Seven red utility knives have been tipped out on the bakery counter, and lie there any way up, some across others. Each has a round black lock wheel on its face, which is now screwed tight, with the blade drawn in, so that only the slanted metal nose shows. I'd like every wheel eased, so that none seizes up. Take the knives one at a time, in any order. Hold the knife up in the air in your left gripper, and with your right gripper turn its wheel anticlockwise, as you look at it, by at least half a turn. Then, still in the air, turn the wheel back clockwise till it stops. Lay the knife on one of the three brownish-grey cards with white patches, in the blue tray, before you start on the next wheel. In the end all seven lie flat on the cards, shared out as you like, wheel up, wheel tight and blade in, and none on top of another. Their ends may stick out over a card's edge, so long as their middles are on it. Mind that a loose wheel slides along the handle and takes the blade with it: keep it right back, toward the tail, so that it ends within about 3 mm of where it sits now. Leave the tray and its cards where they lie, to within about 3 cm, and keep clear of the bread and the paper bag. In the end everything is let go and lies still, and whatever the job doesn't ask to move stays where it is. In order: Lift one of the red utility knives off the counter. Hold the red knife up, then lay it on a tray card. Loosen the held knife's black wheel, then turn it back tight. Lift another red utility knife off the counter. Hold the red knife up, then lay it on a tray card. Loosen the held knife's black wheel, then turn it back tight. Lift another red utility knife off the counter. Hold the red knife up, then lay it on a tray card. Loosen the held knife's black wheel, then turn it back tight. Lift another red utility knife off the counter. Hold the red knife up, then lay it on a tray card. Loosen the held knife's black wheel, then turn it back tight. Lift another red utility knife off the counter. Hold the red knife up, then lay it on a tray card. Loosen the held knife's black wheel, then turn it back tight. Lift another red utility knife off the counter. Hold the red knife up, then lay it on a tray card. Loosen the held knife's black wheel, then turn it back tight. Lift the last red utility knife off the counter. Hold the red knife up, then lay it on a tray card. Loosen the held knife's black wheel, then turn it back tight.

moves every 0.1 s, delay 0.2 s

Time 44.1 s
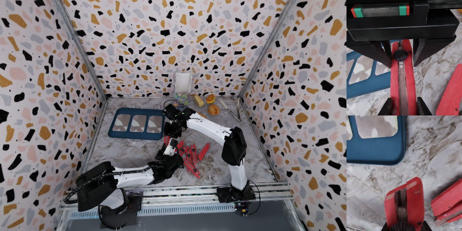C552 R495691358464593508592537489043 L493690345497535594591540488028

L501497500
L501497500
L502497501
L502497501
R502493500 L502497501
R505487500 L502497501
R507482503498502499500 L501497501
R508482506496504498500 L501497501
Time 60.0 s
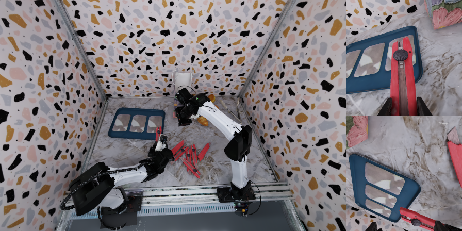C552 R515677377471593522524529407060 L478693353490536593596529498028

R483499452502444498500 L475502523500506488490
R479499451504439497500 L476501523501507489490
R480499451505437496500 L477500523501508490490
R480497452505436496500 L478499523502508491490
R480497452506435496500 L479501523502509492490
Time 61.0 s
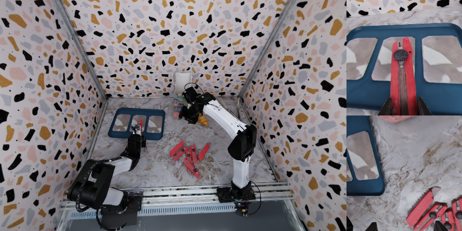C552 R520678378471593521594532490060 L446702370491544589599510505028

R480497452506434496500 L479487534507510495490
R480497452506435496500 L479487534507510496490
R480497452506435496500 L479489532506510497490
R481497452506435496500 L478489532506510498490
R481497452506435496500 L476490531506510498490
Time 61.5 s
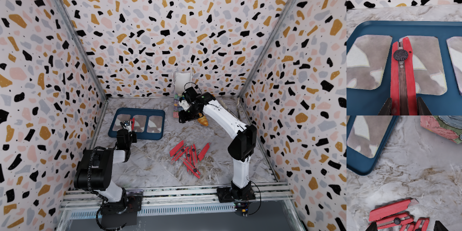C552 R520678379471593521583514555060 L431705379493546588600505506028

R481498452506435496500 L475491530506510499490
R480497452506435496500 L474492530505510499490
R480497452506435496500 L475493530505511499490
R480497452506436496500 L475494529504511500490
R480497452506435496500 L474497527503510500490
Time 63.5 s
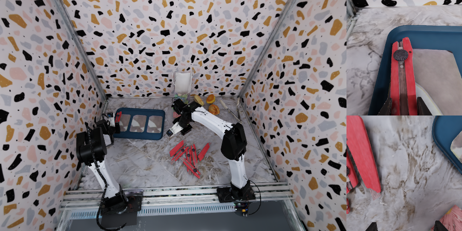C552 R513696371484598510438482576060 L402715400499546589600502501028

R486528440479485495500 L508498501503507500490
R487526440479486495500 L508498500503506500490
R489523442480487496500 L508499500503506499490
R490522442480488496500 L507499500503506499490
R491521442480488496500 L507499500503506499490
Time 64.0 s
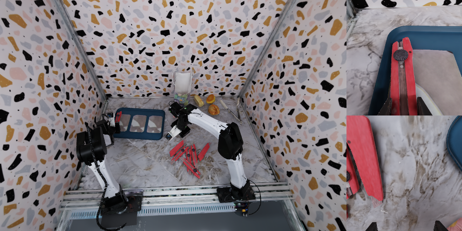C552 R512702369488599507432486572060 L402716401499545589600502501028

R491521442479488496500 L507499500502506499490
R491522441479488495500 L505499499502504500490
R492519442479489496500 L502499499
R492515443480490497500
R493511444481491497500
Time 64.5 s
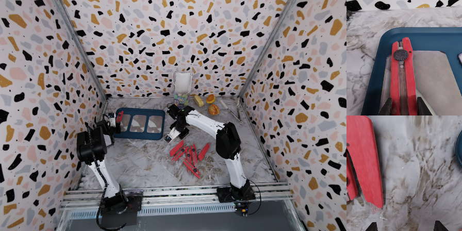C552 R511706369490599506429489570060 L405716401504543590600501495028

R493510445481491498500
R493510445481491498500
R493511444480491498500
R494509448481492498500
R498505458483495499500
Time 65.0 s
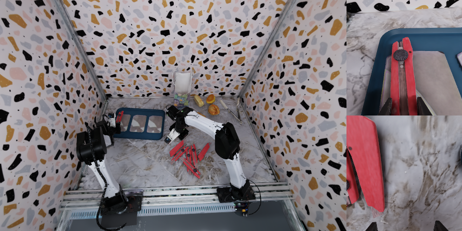C552 R509707365491600503427491567060 L404715401504543590600502495028

R502503471486498499500
R504502480489500500500
R503500487492500500500
R502500493495501500500
R501499497
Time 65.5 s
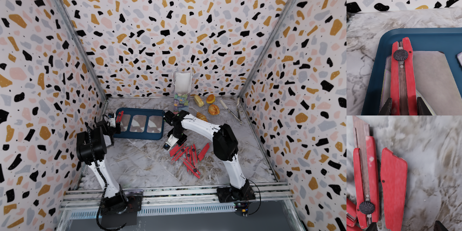C552 R508709355493599490423501564060 L404715401504543590600502495028

hold
R499498503
R499498504
R499498504
R499498504
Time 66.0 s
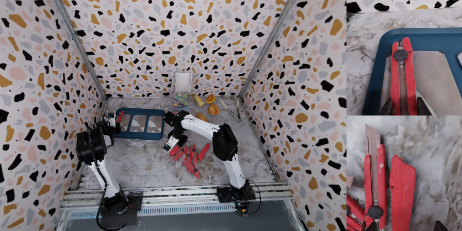C552 R509709353493599487423503564060 L404715401504543590600502495028

R499498504
R499498504
R499499503
R500499502
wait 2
R509504509503500500486 L501501500500500500514
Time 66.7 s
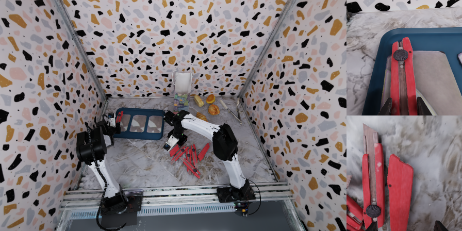C552 R508708354492599487423502564060 L404715401503543590600502495028

R519507518505501500486 L501500500500501500507
R529511526506501499492 L501500500500500500506
R534510530508501499500 L501501500
R529505528510499501500
R516507518509497502500 L501494499
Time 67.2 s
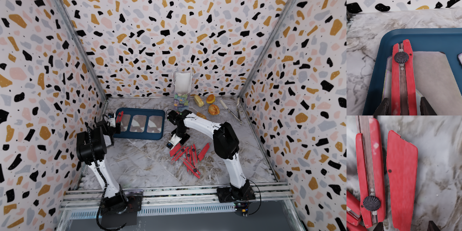C552 R516713360494599489427503568047 L404715401503542591600502495035

R503509509508496503500 L501486499
R495509505506496503500 L501472499
R495510503505496503500 L501457500
R495505502504497502500 L500456501
R493504497503497501500 L500466502
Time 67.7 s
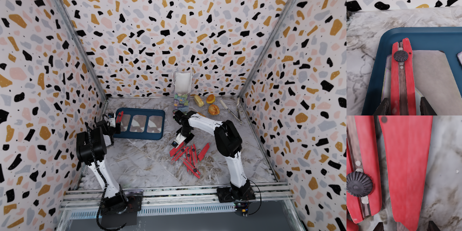C552 R521719365493600494427499568047 L404713400504544590600501495035

R489501495502497500500 L500482502
R484501499502497500500 L500492500
R478501504 L500490501
R477501497 L500488502
R481501486 L500487502
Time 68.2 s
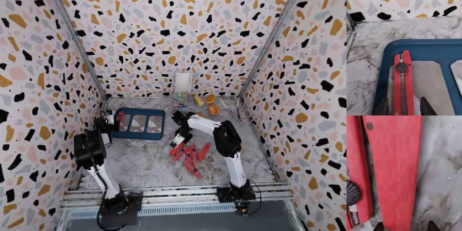C552 R517720366492600496426497567047 L404708400504544590600501495035

R485500477 L499487503
R490499480 L499490502
R493499483 L499496501
R495497486
R494496487
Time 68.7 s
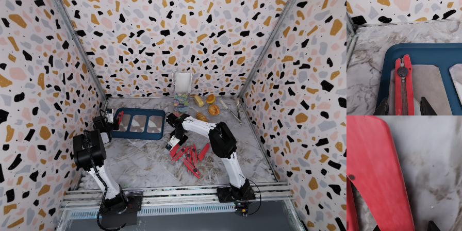C552 R511722361493600495425498566047 L404704401503543590600502495035

R493496485
R492496484
R492496484
R492495485
R493495486
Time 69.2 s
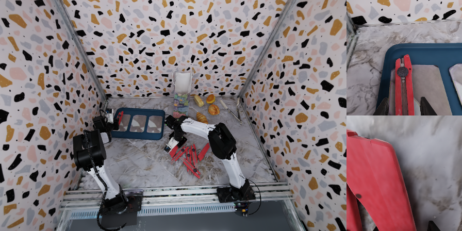C552 R510722359494600496426498567047 L404704401503543590600502495035

R494495488
R496495490
R497495491
R497495491
R497496492
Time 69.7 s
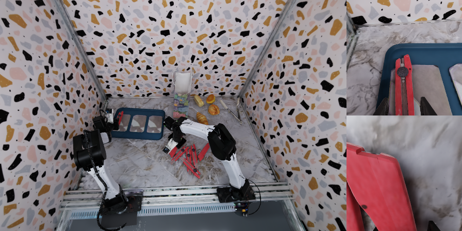C552 R509722357494600496426498567047 L404704401503543590600502495035

R496495496
R497496500
R499496502
R499496502
R500497502
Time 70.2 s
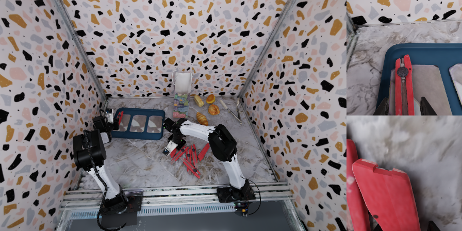C552 R508721355494600496425498566047 L404704401503543590600502495035

R500499502
hold
hold
R500500501500500500460 L507498493499500498528
R500500501500500500460 L514496486499500497528
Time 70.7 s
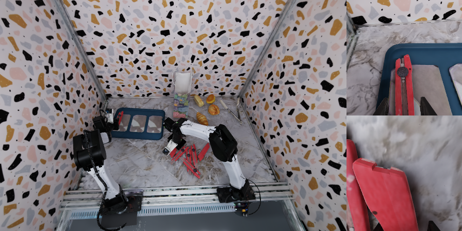C552 R508720355493600496425497566047 L404704401503543590600502495035

R500501500500500500468 L520493478499500495515
R500501500500500500469 L525490474499500494500
R500501500500500500469 L530489473499500493500
L533490470499500493500
L523495479499500494500
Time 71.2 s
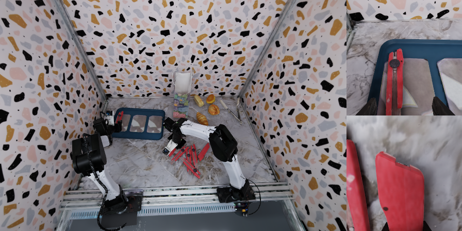C552 R508720355493600497425497566032 L410701393505543590600498496062

R500488500 L523496478498499494500
R500475500 L524496476498499494500
R500475500 L521499478497499495500
R508468497 L522497478498499494500
R519465492 L522500476497499493500
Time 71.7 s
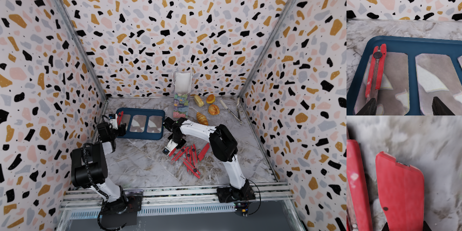C552 R507718355493600496425497566032 L420697383507542590600492495062

R528460488 L524503473495499491500
R534460487 L523502476496499491500
R536464487 L519502480496499491500
R527479490495523497490 L518507479495498489500
R517491492493546496490 L519508479495498486500
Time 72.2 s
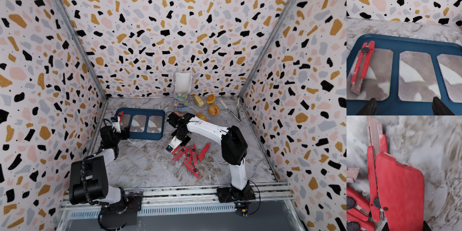C552 R515702353490600499426493567032 L428692376510540591599485496062

R509500494491565496490 L519507479496498483500
R506503496491576497490 L519506480496498481500
R505503498491581497490 L518505481496498480500
R505503498491584497490 L520504482497499480500
R504502498491585497490 L521504482497500480500
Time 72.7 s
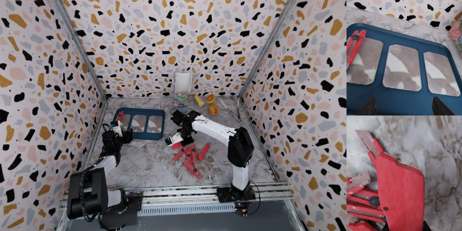C552 R518700351491600498484501599032 L433692369513539591595468500062

R504502499491586497490 L522504482497500480500
R501501499492567501490 L521501483497500480500
R497500501494548505490 L521500483498500480500
R493499502496536510490 L521501482497501480500
R488495505498530514490 L521503481496501479500
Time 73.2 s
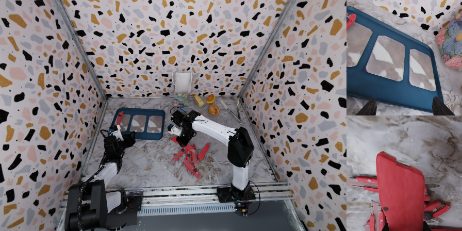C552 R519701349491600495566509575032 L439691363519536591586448503062

R484491507499528517490 L521502482496501479500
R481490509499527519490 L521502482496501480500
R479491510497526520490 L521504481495501480500
R478491511497525521490 L521505481494502480500
R477490511496524522490 L520506481493502480500
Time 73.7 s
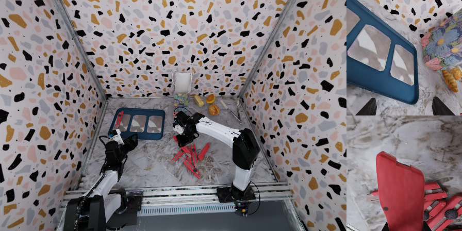C552 R516700348475597496584524548032 L446688356526530592572430503062

R476488511496523522490 L520508481492502480500
R475486512495522523490 L521509480492502480500
R474485513495521524490 L521510479491502480500
R474485514494521525490 L519510480491502481500
R473484514494520526490 L517510481490501481500
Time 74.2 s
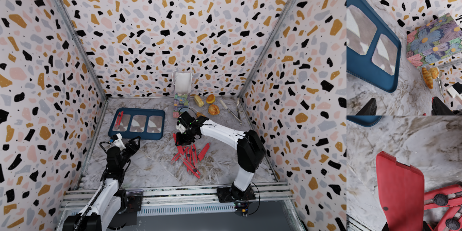C552 R511700349455589497587544520032 L453686350534524591554416502062

R472482514494519527490 L516511481490500481500
R471480515494518528490 L517512481489500481500
R470477516494516529490 L516512481489500482500
R470475517495515530490 L514512482488500482500
R469473517495514532490 L513513483488500483500
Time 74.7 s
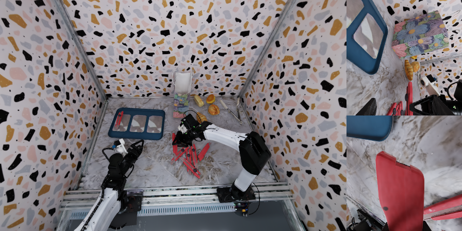C552 R505700349436577499576564492032 L461684342542518589533406503062

R469471517496512533490 L513515483487500483500
R468468518497511534490 L514515483487500484500
R468466519498509535490 L513516484486500484500
R468467518498508535490 L512515485486500484500
R468470517498506535490 L511515486486499485500
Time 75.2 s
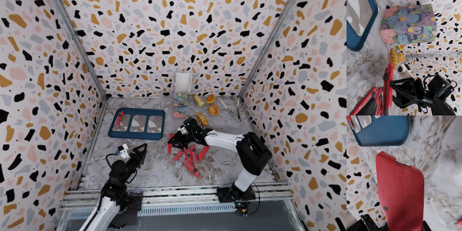C552 R497698350417555504552580470032 L468681335550511586511401506062

R469472516498505535490 L512515485486500485500
R469470514499504536490 L511514485487500485500
R477468511503503529490 L513518504489498490500
R484467507506501522490 L515520522490497495500
R490468504508500516490 L517519533493496499500
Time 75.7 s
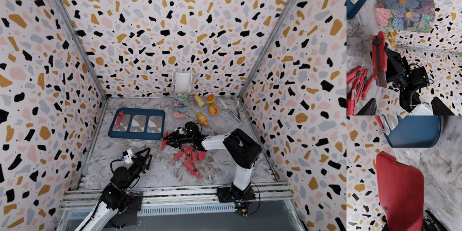C552 R488698355404528508522587456032 L475681329556508583491402515062

R493474504509500512490 L514500527502498496500
R495482502508499508490 L513475524511498491500
R495486502507499506490 L513466523514499490500
R496489501506499505490 L513473521510499492500
R497491502506500504490 L512476520508499494500
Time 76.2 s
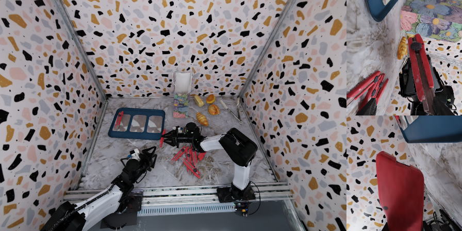C552 R487692355402519509513590458032 L480692338553522582495404528062

R497493502505500504490 L510476517508499494500
R498494502504500503490 L508480515507499495500
R499496502 L507487513505500497500
R500497501 L507490512504500497500
L508490512503500498500
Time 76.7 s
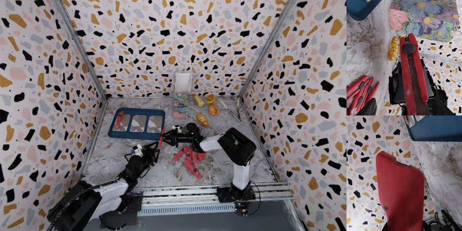C552 R486690355401514509510592462032 L483690343553517583493403525062

L506491511503500498500
L504491508503500498500
L503494506
L502495505
L502495505
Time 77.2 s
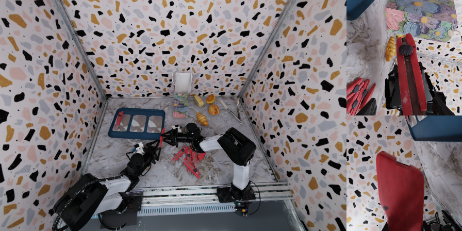C552 R486690355401514509509592462032 L484689345553515583491403523062

L501496505
L501496504
L500497503
hold
hold
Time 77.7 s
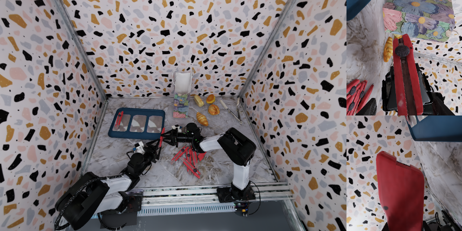C552 R486690355401514509510592463032 L485688346553513584491403522062

hold
hold
hold
L501499500500500500460
L501498500500500500460
L500498500500500500460
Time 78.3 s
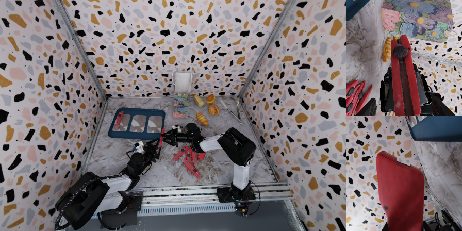C552 R486690355401514509510592463032 L485687346553513584490403521044

L500499499499500501473
L500499499499500501473
L500499499499500501473
hold
hold
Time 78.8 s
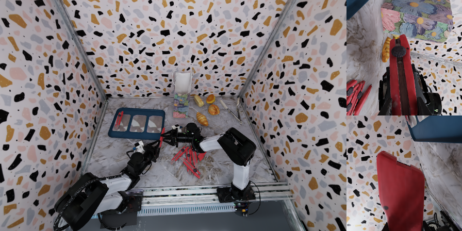C552 R486690356401514509510593464032 L485687347553513584490403522028

R500499500499500500514
R500499500499500500512
R500499500499500500511
hold
hold
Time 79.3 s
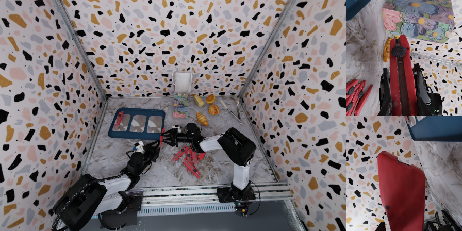C552 R486690355401514509510592461043 L485687346553515584491403523028

hold
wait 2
R514497499
R529495497
R527497496
R534499497498501497500
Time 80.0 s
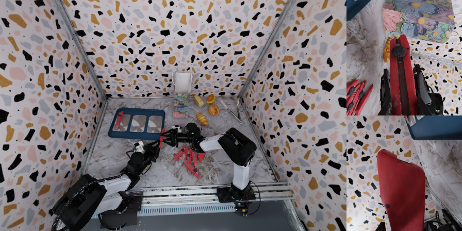C552 R488688355401514508509592462043 L485687346553515584491403523028

R536501494495501495500
R533502493490503488500 L500500500511502515490
R525501496486505484500 L500500500521504530490
R516503496483506479500 L500500500529506543490
R512507500481508476500 L500502500532507550490
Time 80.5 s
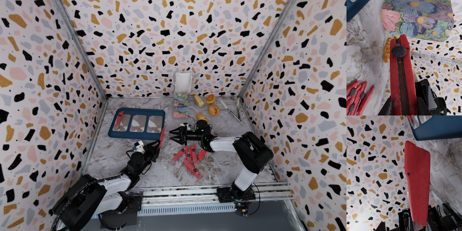C552 R500680354402518511512591460043 L485686346553514584501401515028

R513510502481510473500 L500503500534507554490
R515514500482510470500 L500503500535507555490
R515517498484509471500 L500503500535507556490
R515519495487508473500 L500503500536507556490
R514520495488507475500 L502504499525502546490
